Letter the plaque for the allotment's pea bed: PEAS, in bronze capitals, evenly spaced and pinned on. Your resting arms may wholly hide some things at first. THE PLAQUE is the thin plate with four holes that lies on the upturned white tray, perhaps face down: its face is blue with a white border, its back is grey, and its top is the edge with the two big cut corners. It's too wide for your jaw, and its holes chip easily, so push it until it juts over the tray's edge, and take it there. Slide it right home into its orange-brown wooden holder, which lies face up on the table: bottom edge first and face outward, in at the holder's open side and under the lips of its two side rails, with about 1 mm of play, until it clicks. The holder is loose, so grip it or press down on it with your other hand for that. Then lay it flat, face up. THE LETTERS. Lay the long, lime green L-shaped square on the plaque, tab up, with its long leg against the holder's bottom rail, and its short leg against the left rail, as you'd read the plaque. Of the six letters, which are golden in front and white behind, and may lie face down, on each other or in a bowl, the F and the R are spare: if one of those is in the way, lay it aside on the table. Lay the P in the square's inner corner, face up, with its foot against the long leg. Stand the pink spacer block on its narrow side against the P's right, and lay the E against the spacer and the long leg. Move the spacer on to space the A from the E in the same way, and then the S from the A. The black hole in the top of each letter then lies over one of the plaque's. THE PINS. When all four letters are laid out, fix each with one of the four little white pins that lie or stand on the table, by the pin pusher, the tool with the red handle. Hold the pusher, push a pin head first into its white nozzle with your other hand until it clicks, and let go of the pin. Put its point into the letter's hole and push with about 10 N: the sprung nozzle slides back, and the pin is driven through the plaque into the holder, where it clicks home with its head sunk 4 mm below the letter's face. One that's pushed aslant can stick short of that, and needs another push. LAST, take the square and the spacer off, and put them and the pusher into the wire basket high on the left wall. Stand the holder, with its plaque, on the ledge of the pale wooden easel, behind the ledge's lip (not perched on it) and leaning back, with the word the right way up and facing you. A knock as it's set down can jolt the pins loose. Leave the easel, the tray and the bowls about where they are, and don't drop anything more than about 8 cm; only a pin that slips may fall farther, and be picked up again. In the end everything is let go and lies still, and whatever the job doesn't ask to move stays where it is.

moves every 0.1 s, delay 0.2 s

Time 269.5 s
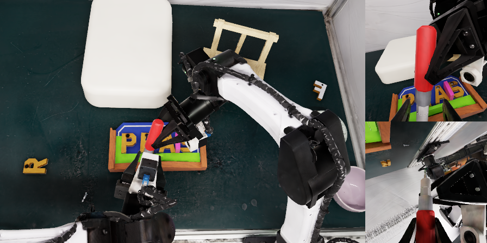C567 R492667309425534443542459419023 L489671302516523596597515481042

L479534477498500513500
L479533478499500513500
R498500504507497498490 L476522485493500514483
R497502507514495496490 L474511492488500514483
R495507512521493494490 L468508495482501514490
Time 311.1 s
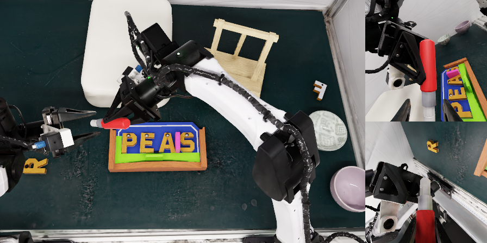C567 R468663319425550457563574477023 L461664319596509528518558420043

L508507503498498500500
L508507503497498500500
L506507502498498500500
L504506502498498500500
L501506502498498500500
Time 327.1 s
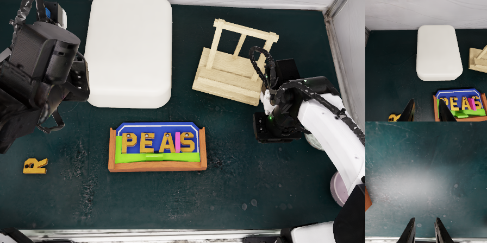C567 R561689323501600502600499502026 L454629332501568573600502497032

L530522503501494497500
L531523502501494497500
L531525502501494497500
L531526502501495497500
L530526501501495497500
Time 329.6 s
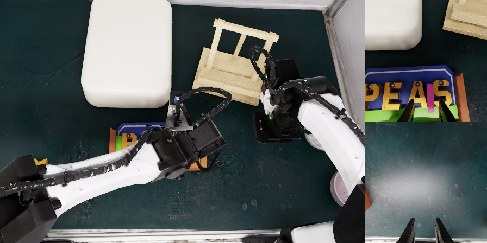C567 R561689323501600502600499502026 L504686324503579561600498497032

L504516500
L503517499
L503517499
L503514500
L502511500
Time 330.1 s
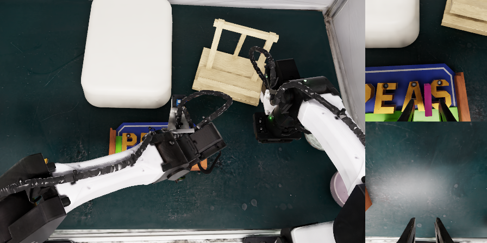C567 R561689323501600502600499502026 L506691323504580560600497497032

L501509500
L500508500
L500508500
L500508500
L500508500
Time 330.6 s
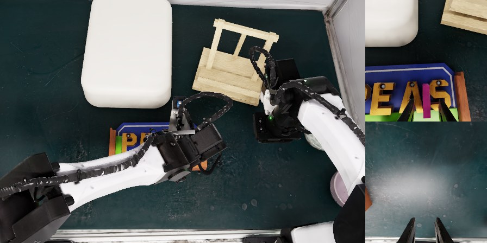C567 R561689323501600502600499502026 L506692323504580560600497497032

L500505500
L500502500
hold
hold
hold
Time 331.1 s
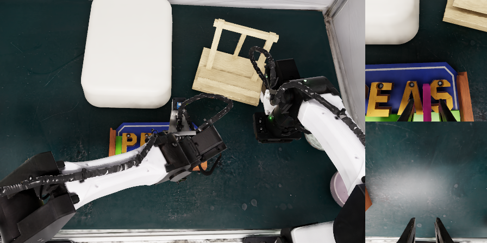C567 R561689323501600502600499502026 L506694323503580559600497498032

L500505500499499501500
L501509500
L501509500498499501500
L501508500
L502505501499499501500
L502506501
L502505501
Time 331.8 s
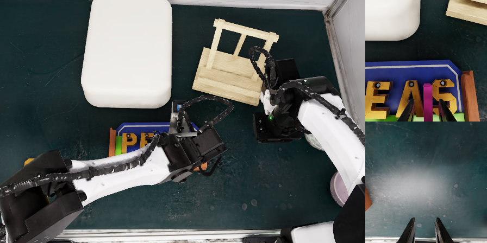C567 R561689323501600502600499502026 L506697323501581558600499499032

L502504501499499501500
L503503502
L503501502
L503499502
L504496502
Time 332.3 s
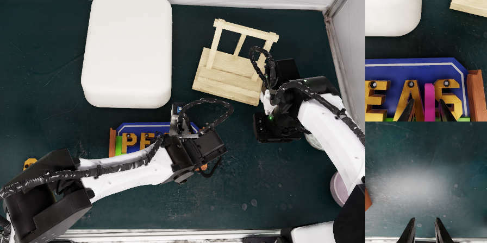C567 R561689323501600502600499502026 L505701323499582557600501500032

L504495503
L504495503
L503495503
L502496502
hold
hold
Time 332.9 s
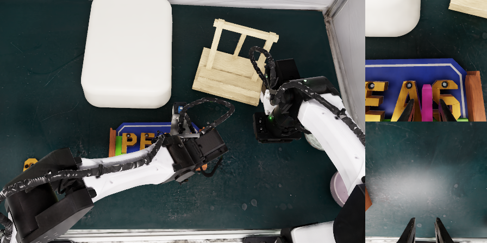C567 R561689323501600502600499502026 L506701323500582557600500501032

hold
hold
hold
hold
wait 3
L500500500500500500468
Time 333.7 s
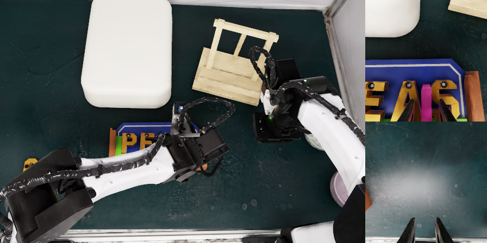C567 R561689323501600502600499502026 L506700323500582557600500501032

L500500500500500500468
L500500500500500500488
L500500500500500500490
L500500500500500500490
L500500500500500500490
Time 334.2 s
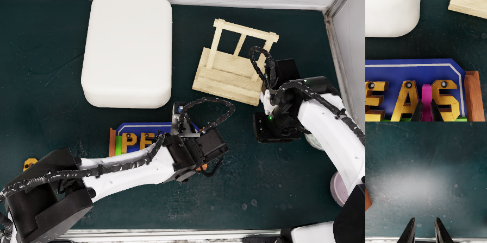C567 R561689323501600502600499502026 L506700323500582557600500500011

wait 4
L500496500
L500492500501501499490
L500484500502502498490
L500477500503503497490
L500469500504503495490
L499463500505503494490
L498470499504503495490
L497482499503502497490
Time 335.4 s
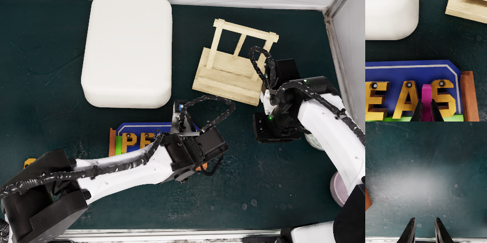C567 R561689323501600502600499502026 L507696323502582558600498499011

L497492498
L497496499
L498495499
L497494500
L499493500
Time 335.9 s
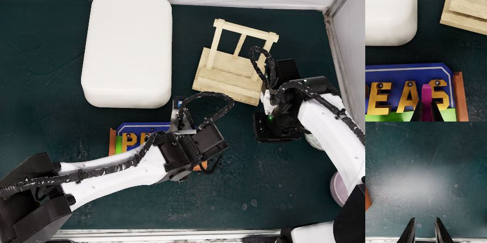C567 R561689323501600502600499502026 L507692323505580559600496498011

L501492501
L502493501
L501497501
hold
hold
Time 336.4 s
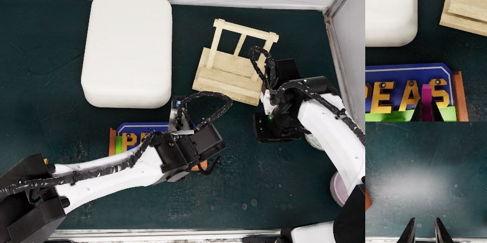C567 R561689323501600502600499502026 L506690323506580560600495497011

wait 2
L494479501501499501490
L488457502502497501490
L478439503503496502490
L471428505505496501490
L458433506505495503490
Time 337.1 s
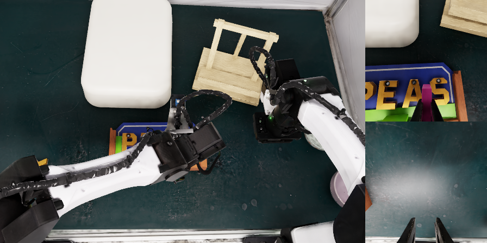C567 R561689322501600502600499502026 L505685323506580560600495497011

L448443506503494506490
L445450506503495508490
L445453505503495508490
L443453504503496507490
L442453505503496506490
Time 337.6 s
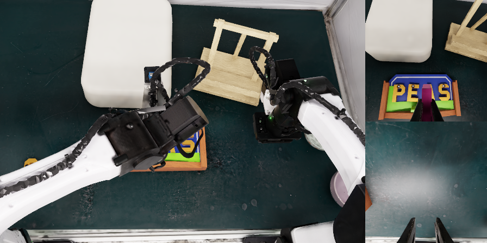C567 R561689322501600502600499502026 L492659325504575566600493502011

L441453505503496506490
L442455505503496506490
L442458504503497507490
L442460504503497507490
L442461504503497506490
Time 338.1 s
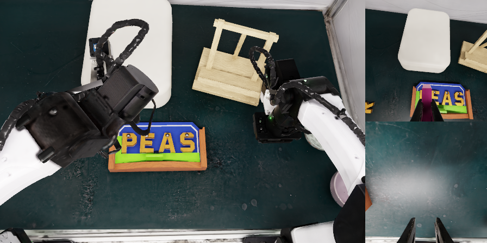C567 R561689322501600502600499502026 L470640327498571570599494508011

L444461504503498505490
L446463504502499505490
L448464503501500504490
L450465504501501504490
L451467504501501504490
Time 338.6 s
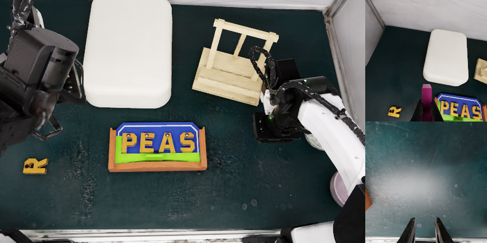C567 R561689322501600502600499502026 L445623329488565575598498517011

L452468505502502504490
L453468505502503503490
L460471506502504502490
L467475508502505502490
L475483511500505502490
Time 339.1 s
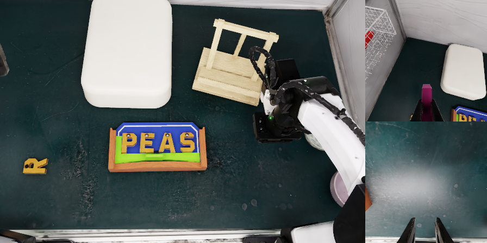C567 R561689322501600502600499502026 L422610330480561577597501525011

L474487513499505501490
L472486513500504501490
L471485513502504501490
L471485512503504500490
L470485514503504500490
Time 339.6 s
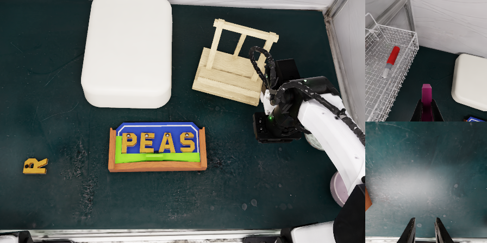C567 R561689322501600502600499502026 L403599331474556578595503530011

L470486515503504500490
L469489516503504500490
L467493515503503500490
L466494514504503500490
L465497514505503500490
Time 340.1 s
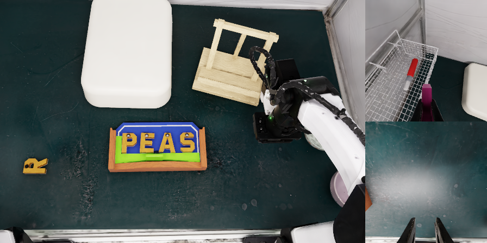C567 R561689322501600502600499502026 L386592332469552580594503534011

L463499516506503501490
L462499518507503502490
L465511519504504501490
L467521519501504499490
L477520518500504499490
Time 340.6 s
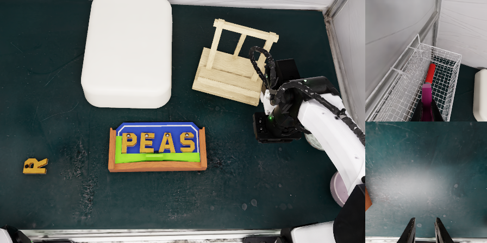C567 R561689322501600502600499502026 L370594332465550579592503539011

L488523516495505497490
L496528515490505495490
L499536513485505493490
L500540509482503491490
L502536505483502492490
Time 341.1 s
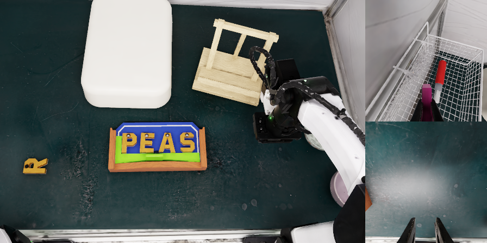C567 R561689322501600502600499502026 L363602334467556576592503538011

L503531502485502493490
L503527500487502494490
L503524501489502494490
L502522503491502495490
L502519504492501495490
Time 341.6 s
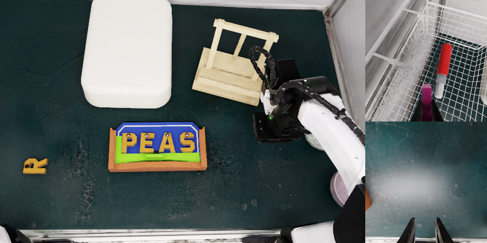C567 R561689322501600502600499502026 L362614335474573563593502537011

L502517505493501496490
L501515506494501496490
L501516505494501496490
L501516505494501496490
L501513505495502497490
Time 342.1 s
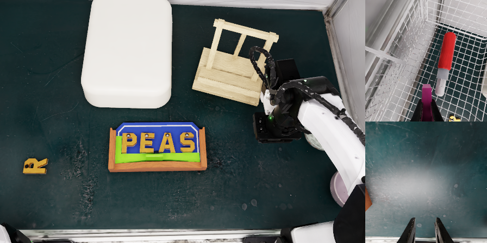C567 R561689322501600502600499502026 L363619335476579557593502536011

L501510506497502497490
L501507506498502498490
L501506506
L501506506
L501506507
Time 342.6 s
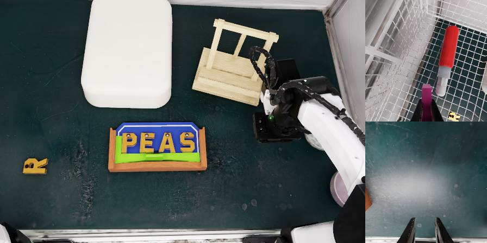C567 R561689322501600502600499502026 L363621334478582553593502536011

L500506506
L500504504
L501501502
L502498500
L502498500
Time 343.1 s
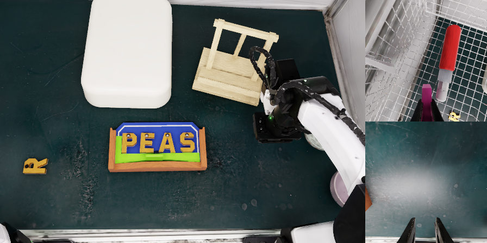C567 R561689322501600502600499502026 L362623336479583552594502535011

L501498500
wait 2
L501499500501500499517
L501500500501500499517
L501500500501500499514
hold
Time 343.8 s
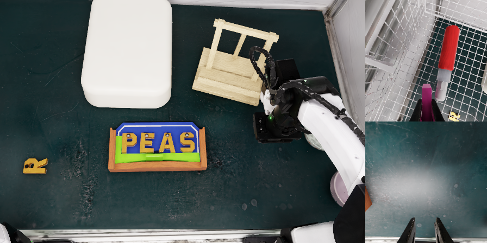C567 R561689322501600502600499502026 L363623336479583553594501535019

hold
hold
L499497500
L499496500
L499482500508499504500
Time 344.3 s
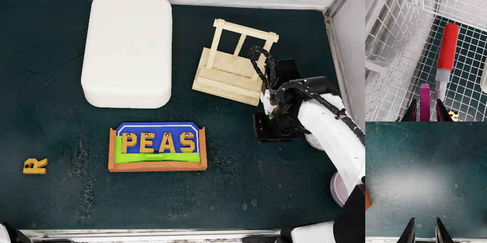C567 R561689322501600502600499502026 L363624336481583552594500534026

L498469500515499506500
L499457500520499508500
L497450501524499509500
L495449503525499509500
L494453506524499509500
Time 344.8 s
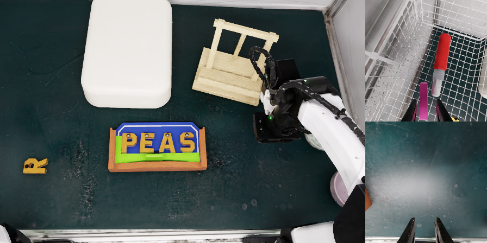C567 R561689322501600502600499502026 L364617335477575562594501534026

L494454508524499509500
L494453508524500509500
L499456506517504507500
L505459504510509506500
L520471502504514505507
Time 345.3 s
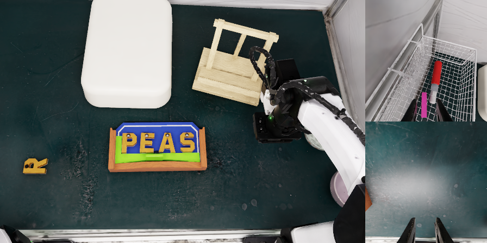C567 R561689322501600502600499502026 L365600335470553579594502535026

L533492500497517503507
L534512499491516500500
L539517497491516500500
L542516496493517501500
L543519495493516501500
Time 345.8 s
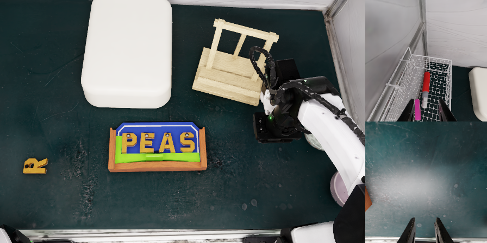C567 R561689322501600502600499502026 L373589335479545587598507520033

L545517493494516502500
L545516492496515503500
L543517492496514503500
L540517494497514503500
L538515496498513504500
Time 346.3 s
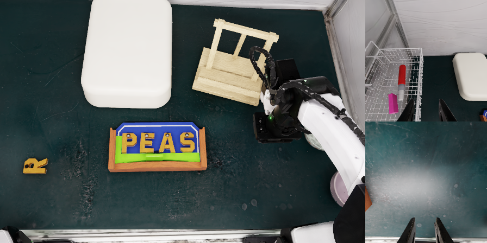C567 R561689322501600502600499502026 L389594333495550586600508501033

L536516498498513504500
L536517498498513504500
L534517498499512505500
L532518498499510505500
L531518497499510505500
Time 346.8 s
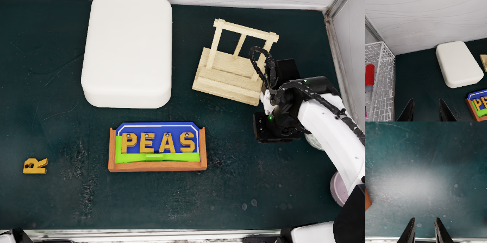C567 R561689322501600502600499502026 L409602330513555582597509479033

L530518498499509505500
L529519499499509505500
L529521499499509505500
L529522499499509505500
L528521500499508504500
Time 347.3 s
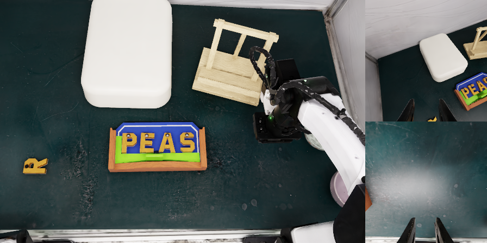C567 R561689322501600502600499502026 L425611327526559577592511461033

L529521500500508504500
L529522500500508504500
L528523500499508504500
L527523501499508503500
L528524501500508503500
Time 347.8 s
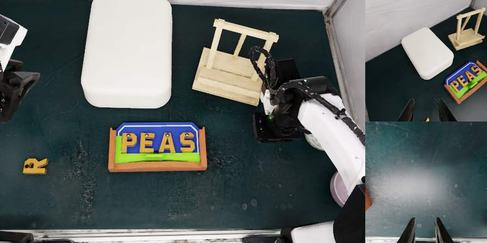C567 R561689322501600502600499502026 L439620324535562570584512447033

L528524501500508503500
L529524500500509503500
L529523501500508503500
L528525500500508503500
L528526500500509503500
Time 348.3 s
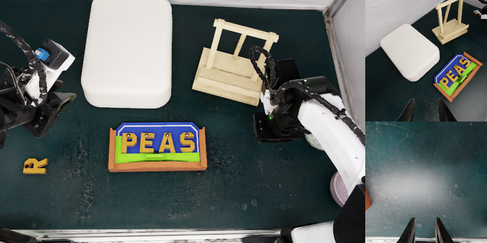C567 R561689322501600502600499502026 L454632321545566560572512432033

L528528500500509503500
L528527501500510503500
L529530501500511503500
L529532502499511503500
L530533500499512503500
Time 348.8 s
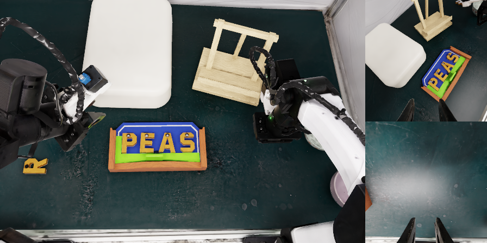C567 R561689322501600502600499502026 L466644318552569550560512421033

L531534499499513503500
L531534498499514502500
L530534497499514502500
L529536497499515502500
L529536496499515502500
